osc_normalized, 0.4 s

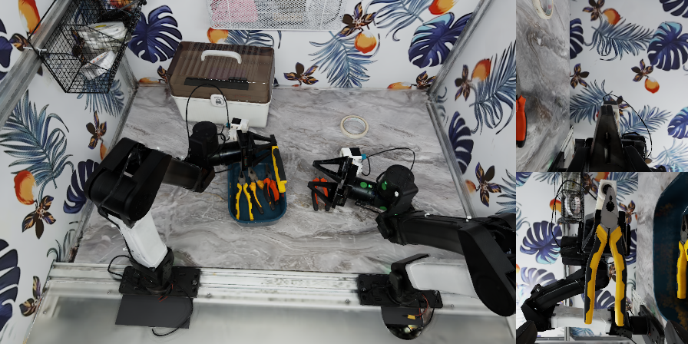R 227 -82 187, 34 94 -1, -1 0 -100, 93. L 324 30 176, 29 -95 -6, 7 -4 100, 23. Camera -183 35 834, 54 3 -84, 4 -100 -1

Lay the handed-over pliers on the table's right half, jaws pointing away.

[-0.003, 0.000, 0.000, 0.000, 0.000, 0.000, -0.99, 0.008, 0.001, -0.001, 0.005, 0.002, -0.004, 1.00]
